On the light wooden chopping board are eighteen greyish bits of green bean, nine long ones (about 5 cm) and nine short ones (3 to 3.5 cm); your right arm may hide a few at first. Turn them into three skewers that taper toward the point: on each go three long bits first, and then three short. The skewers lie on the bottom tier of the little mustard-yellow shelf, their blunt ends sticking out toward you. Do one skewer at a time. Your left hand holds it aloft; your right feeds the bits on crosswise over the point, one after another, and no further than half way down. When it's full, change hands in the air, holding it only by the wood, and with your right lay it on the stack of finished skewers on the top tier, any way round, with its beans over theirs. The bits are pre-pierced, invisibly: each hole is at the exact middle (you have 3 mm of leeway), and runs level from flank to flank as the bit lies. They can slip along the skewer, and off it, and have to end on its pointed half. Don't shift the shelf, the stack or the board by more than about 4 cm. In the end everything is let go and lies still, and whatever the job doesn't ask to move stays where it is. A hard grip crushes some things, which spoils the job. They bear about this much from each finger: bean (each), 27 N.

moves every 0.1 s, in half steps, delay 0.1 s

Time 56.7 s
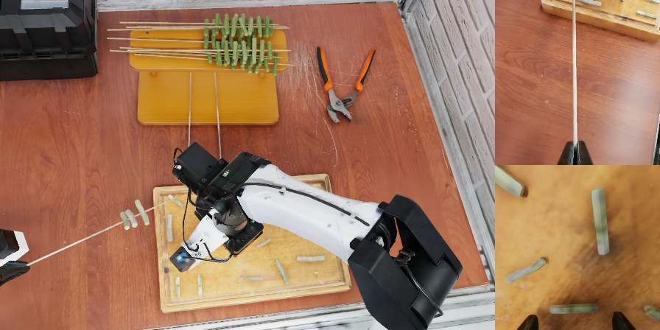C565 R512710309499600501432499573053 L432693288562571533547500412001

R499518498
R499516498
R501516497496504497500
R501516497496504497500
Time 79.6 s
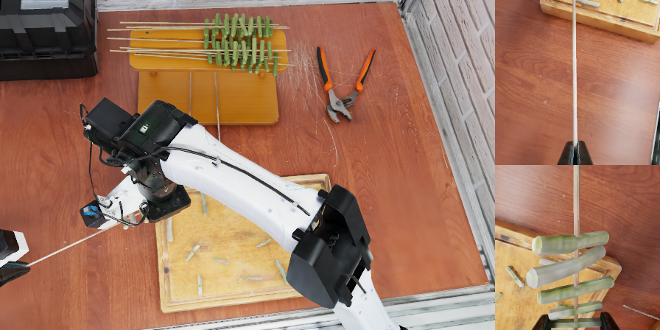C565 R483690315495600500451498587035 L433693288563571533547499412001

R496530500495504496500
R496528500495504496500
R496522502
R499512503 L504496503
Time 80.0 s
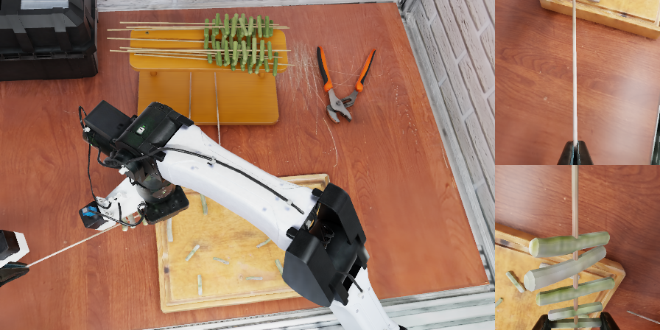C565 R482693314496600497452501588035 L432694288561572532547499412001

R500504504 L505494504
L505494504
L505494504
L504494503
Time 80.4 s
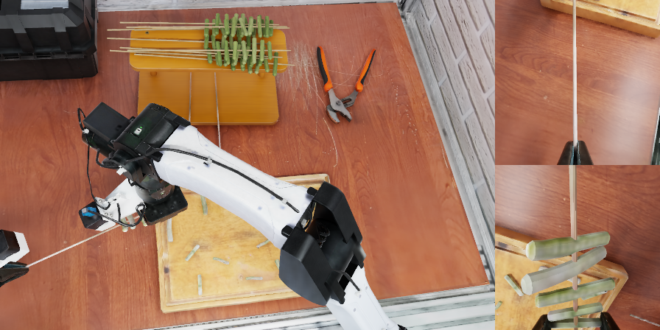C565 R482694315497600497452501588035 L432694288561572532547499412001

L504494503
L504494503
L504494503
L504494503
L504494503
L504496503
L503496501
L503496501
L503496501
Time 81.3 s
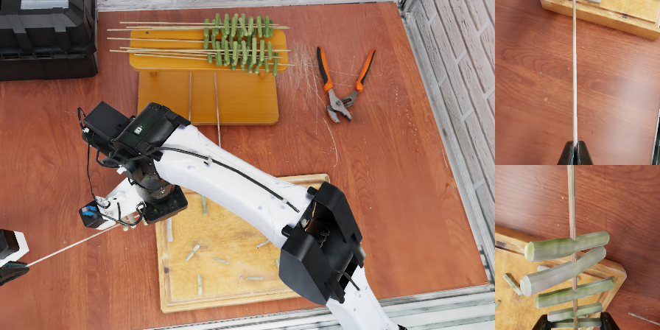C565 R482694315497600498453501588035 L432693288562572532547499412001

L503496501
R499500498500498500514
R499500498500498500513
R499500498500498500509
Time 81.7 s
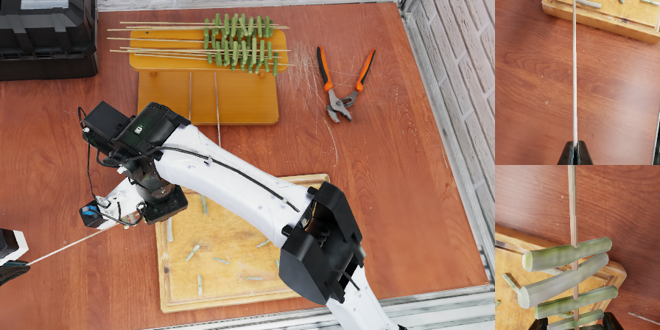C565 R482694315497600498453501588047 L434692289565568535548499412001

L492510493494502510499
L489514492493502513499
L487514493493502513499
R504488503 L487514493495502512499
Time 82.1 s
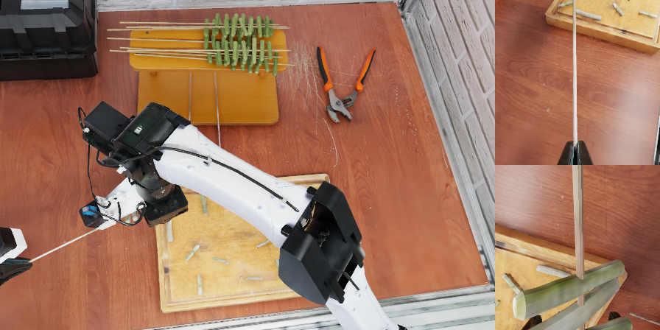C565 R482694315497600498453501588047 L434691289565568535549499413001

R508476507 L490512494494502510499
R516454512 L491510496497502506499
R525438516 L495506498
R546442497498488496500 L496502500
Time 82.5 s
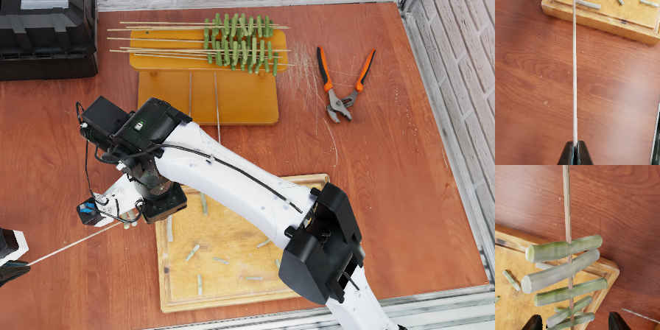C565 R481688316494600500451497587047 L433693288562571533548498412001

R571454480498478492500
R595498448497456490500
R603514430502438495500
R595540432506426503500
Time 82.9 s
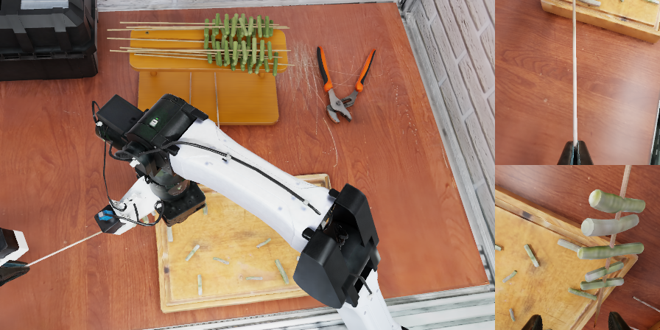C565 R495689309503600494438507578047 L432693288562571532548498412001

R573560446512422509500
R550570462514426513500
R536568469514430513500
R519546485514444513500
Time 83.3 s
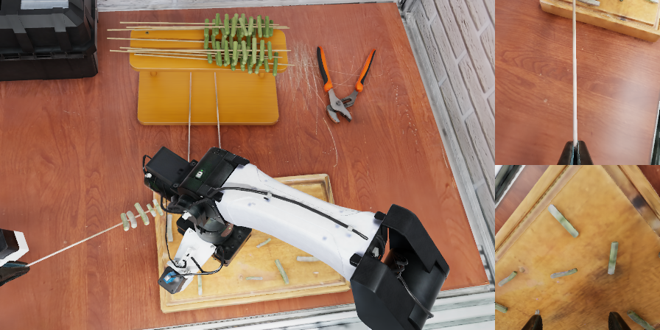C565 R510703297505600493413508549047 L432693288562571532547499412001

R513528495514456513500
R504510503513470511500
R505504504512480509500
R503496505510488506500
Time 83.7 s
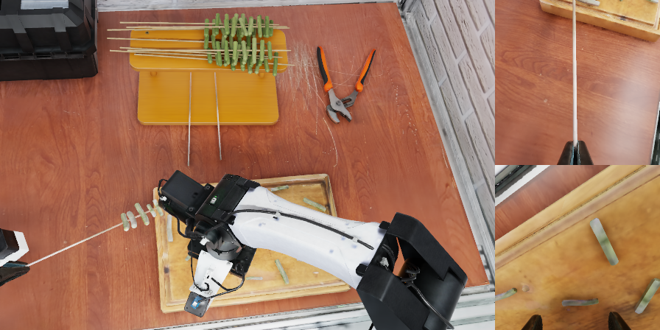C565 R511707296502600496407503536047 L432693288562571532547499412001

R505492504509492504500
R505488504508496502500
R508488502507496501500
R510488501507498501500
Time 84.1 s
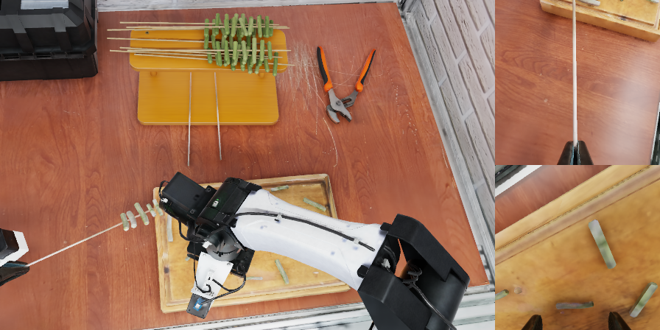C565 R510708297501600497406502534047 L432693288562571532547499412001

R510488501507498501500
R507490501
R505494502
hold
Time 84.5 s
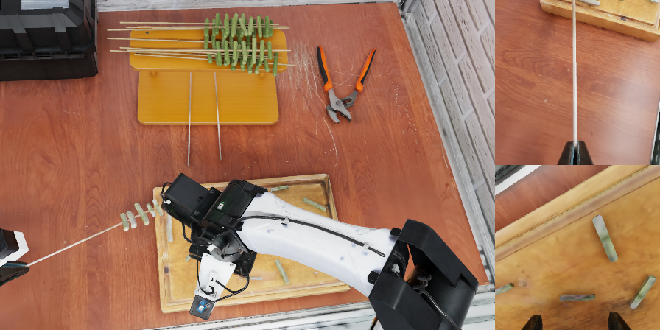C565 R511706297500600500406500533047 L432693288562571532547499412001

R503502501
hold
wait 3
R496514502
R493526504
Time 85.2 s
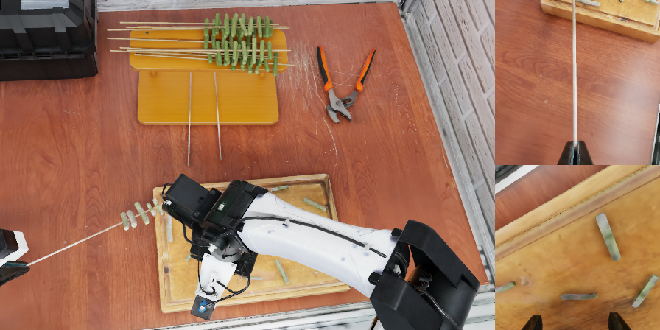C565 R511706297500600500406500533047 L432693288563571533547499412001

R493534504
R495540503
R496538502
R498530501
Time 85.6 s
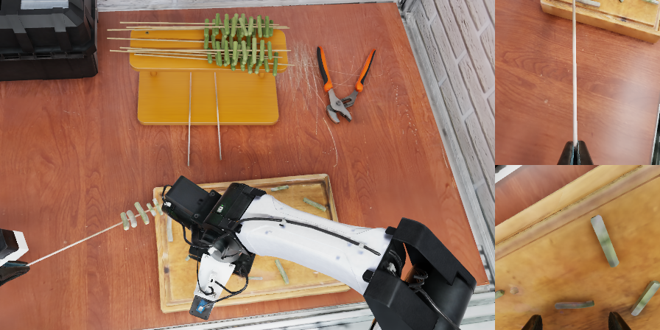C565 R511710298499600501406499533047 L432693288563571533547499412001

R498522501
R500518500
R502516499
R504516498495500496500
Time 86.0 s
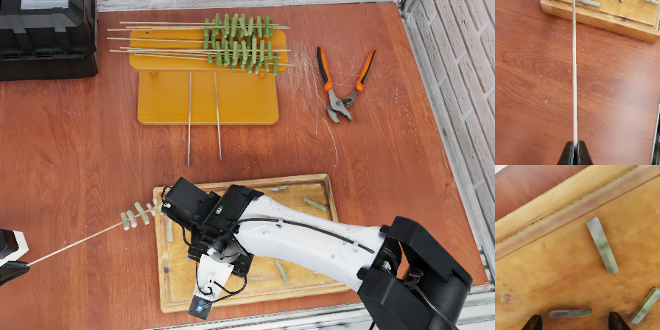C565 R510710298498600502406498533047 L432693288563571533547499412001

R504516498495500496500
R504514498
R502506499
hold
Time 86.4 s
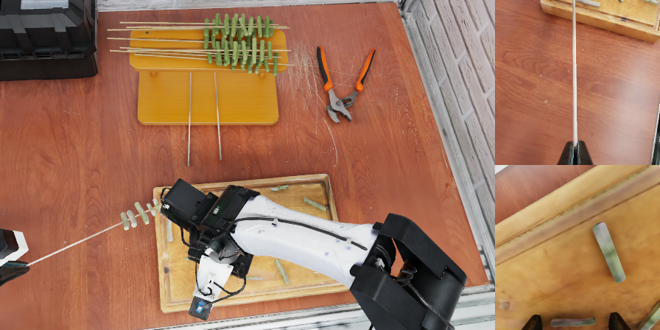C565 R510712298500600500405500533047 L432693288563571533547499412001

hold
R499502498497500499495
R499502498497500499495
R499502498497500499494
R501502497497500499494
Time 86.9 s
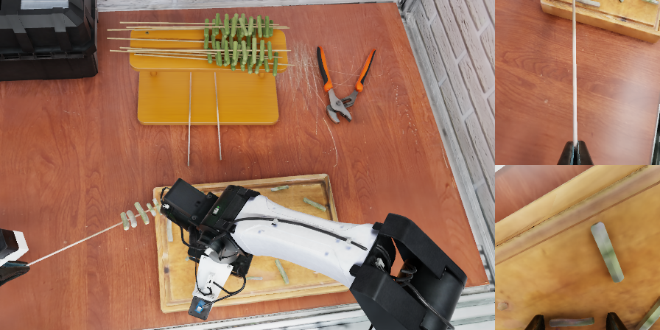C565 R510712298500600501405500532042 L432693288563571533547499412001

R501502497497500499494
R501502497497500499494
R501502497497500499494
R501502497499500498494
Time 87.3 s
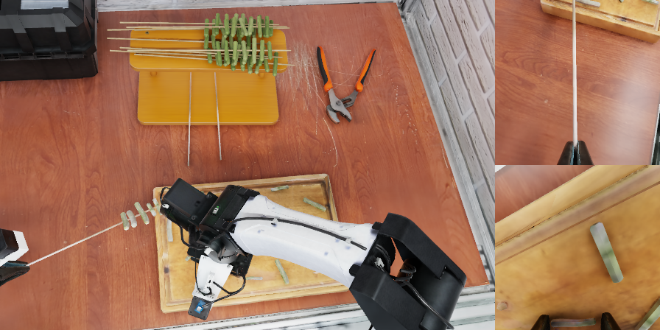C565 R510712298500600500405500532034 L432693288563571533547499412001

R501502497499500498494
R504502498499500498495
R504502498499500498495
R504502498
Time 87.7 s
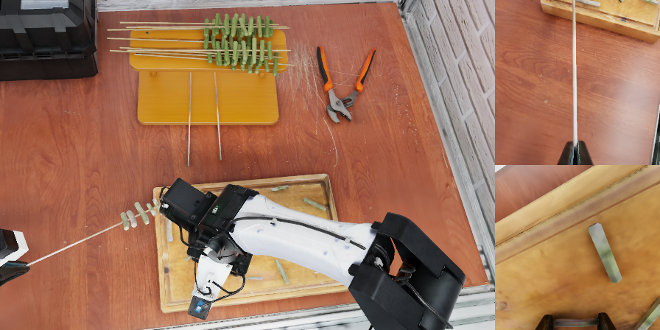C565 R510712298500600500405500532031 L432693288563571533547499412001

R504482498499500498507
R504462498
R504436511500510500500
R502412529501518502500
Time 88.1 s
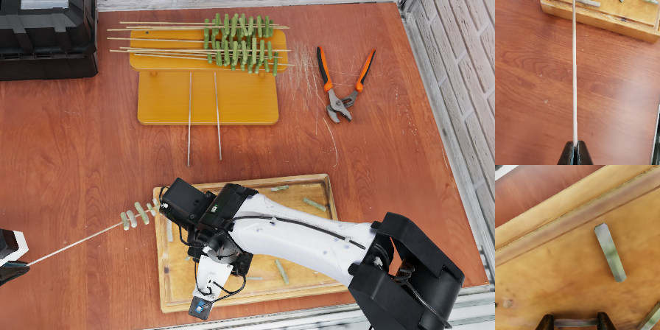C565 R511710297502600498405503532030 L432693288563571533547499412001

R506406565502550504500
R516410592504578503500
R507428605501592502500
R496446605499596498500
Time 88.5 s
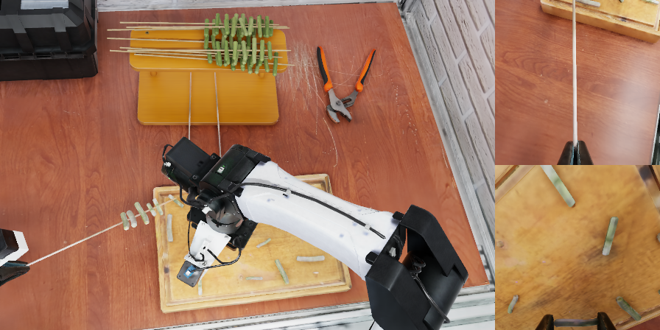C565 R510697311499600500419499558030 L432693288563571533547499412001

R464466588498578496500
R440476574499564498500
R441482539499546498500
R450482509500536500500
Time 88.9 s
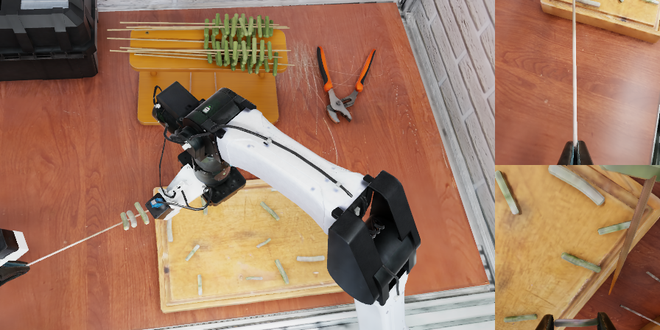C565 R501696327500600500443500582030 L432693288563571533547499412001

R471480484500524500500
R478476480503516501500
R487478489504512503500
R490480499504510503500
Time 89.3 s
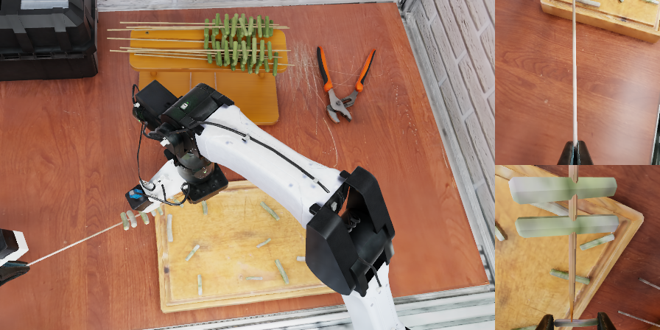C565 R498696324502600498450503587030 L432693288563571533547499412001

R492480502505506504500
R491480505505504504500
R493482504505504504500
R491482505505504504500
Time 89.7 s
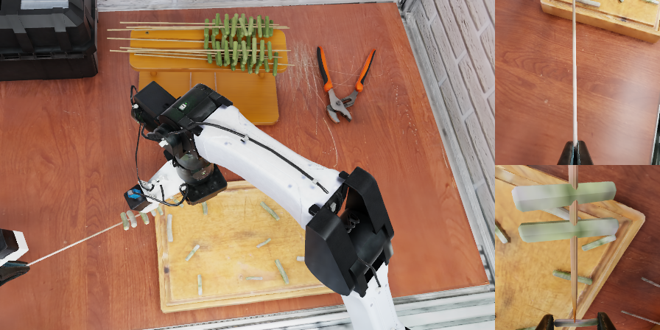C565 R498695324502600498451503587030 L432693288563571533547499412001

R493484504505502504500
R494486501
R496488500
R496490500
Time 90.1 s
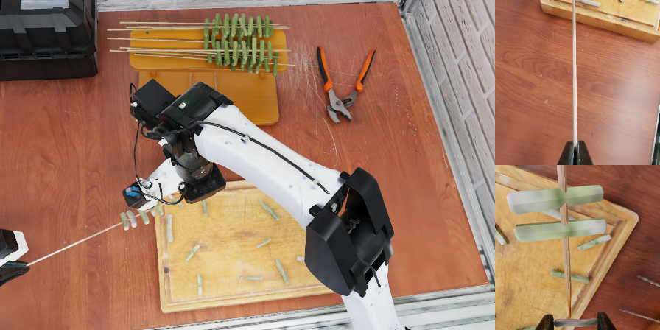C565 R497695324502600499452502588030 L432693288563571533547499412001

R498490501
R501492502
R501492502
R501492502
R501492502
R501492502
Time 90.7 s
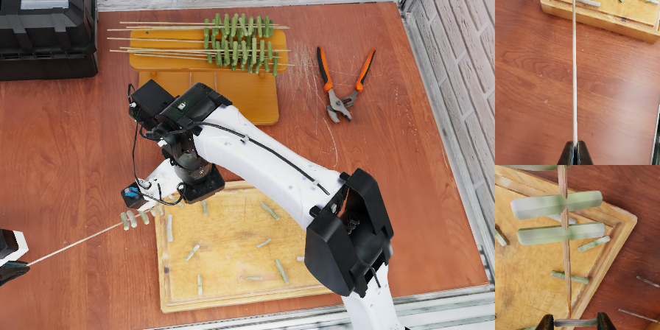C565 R497694324501600499452501588030 L432693288563571533547499412001

R501496502
hold
hold
hold
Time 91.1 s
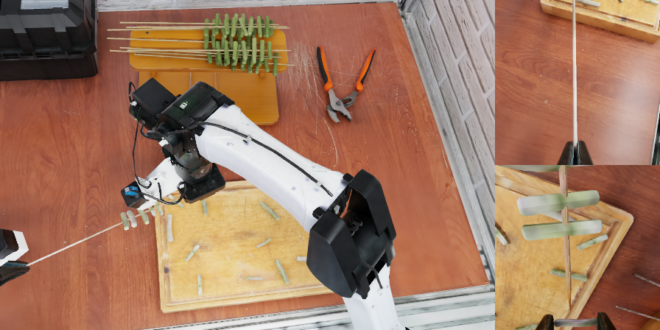C565 R497693324500600500452501588030 L432693288563571533547499412001

R495502496
R493502490
R488502486
R486502483
R486502483
R486502483
R482502484
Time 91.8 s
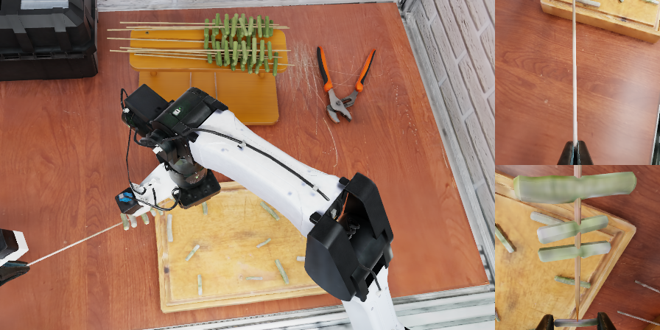C565 R495693321501600500451500587030 L432693288563571533547499412001

R479502486
R464504481497502504500
R450504475495502507500
R440510469493500508500
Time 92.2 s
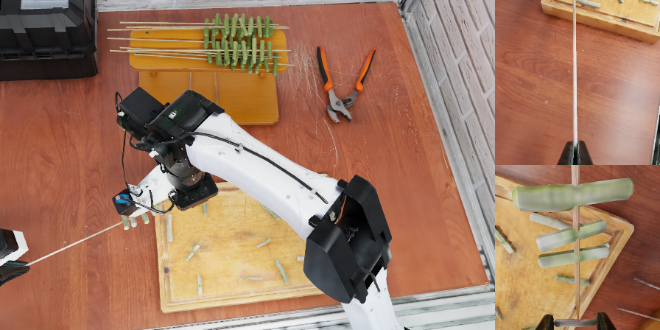C565 R493691321501600503452498588030 L433693288563570533547499412001

R443518470489500506500
R460528476488502502500
R474530482488504500500
R486528487490504499500
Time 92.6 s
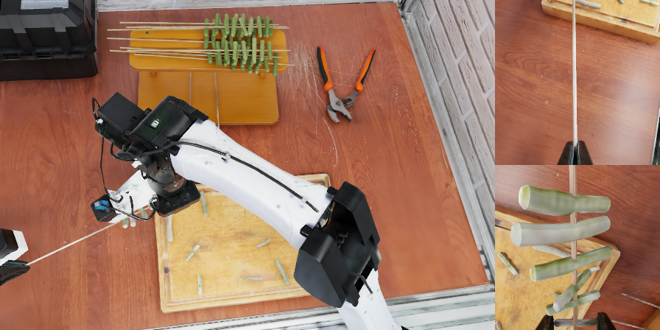C565 R486690318497600502452496587030 L433693288563571533548499412001

R487528489492502498500
R488528491492502498500
R489528492492500498500
R489528492492500498500
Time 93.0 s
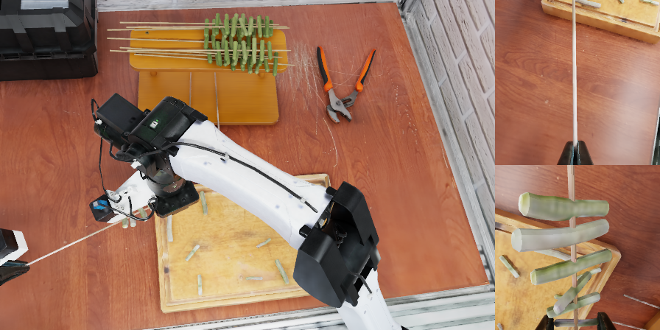C565 R486690317496600502452497588030 L433693288563571533548499412001

R491528491492500498500
R493524492494500497500
R494516494
R496508497 L506496503
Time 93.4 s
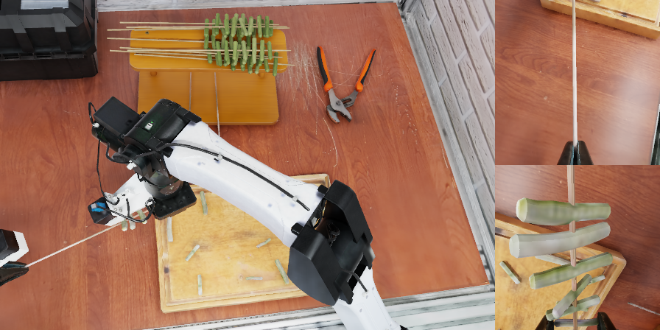C565 R485693317498600499452500588030 L432694288561573532547499412001

R497504499 L506494503
L505494504
L505494504
L505494504
L505494504
L505494504
L505494504
L505496504
L504496503
L504496503
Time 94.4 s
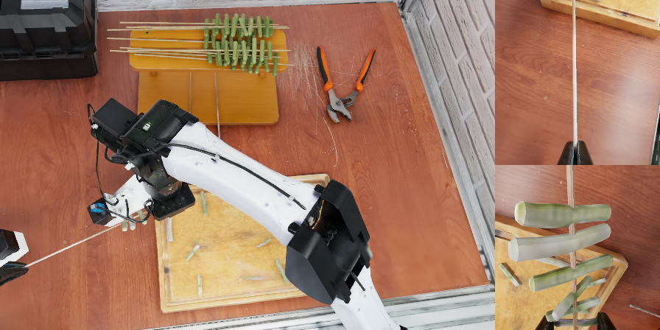C565 R485694317498600499452500588030 L432693288561572532547499412001

L504496503
L503498501
hold
hold
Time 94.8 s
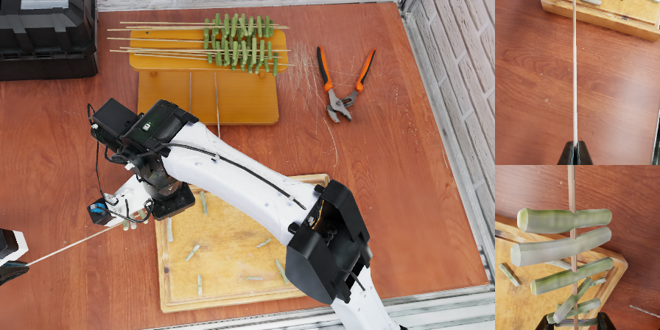C565 R485694317498600499452500588030 L432693288562571533547499412001

hold
hold
R499500498498500501520
R499500498498500501520
R502500499500500500513 L498504496
